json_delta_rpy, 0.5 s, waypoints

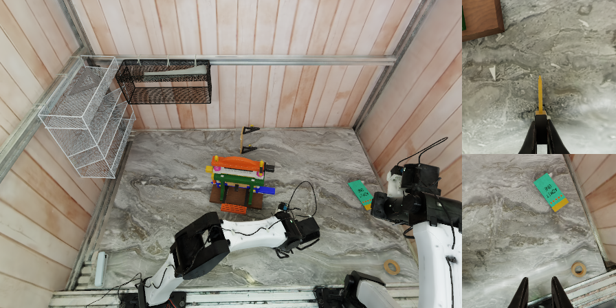R 197 -374 231, 44 -16 -88, -34 -94 0, 24. L 194 -77 35, 39 6 -92, -29 -94 -19, 10. Camera -123 71 887, 63 -2 -78, -2 -100 0

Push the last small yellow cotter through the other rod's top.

{"right": {"position": {"x": -0.1, "y": 0.2, "z": 0.0}, "rotation": {"roll": 0.0, "pitch": 0.0, "yaw": 0.1}}, "left": {"position": {"x": -53.6, "y": 56.8, "z": 17.3}, "rotation": {"roll": 11.8, "pitch": 10.5, "yaw": -9.1}, "grip": 0.00}}
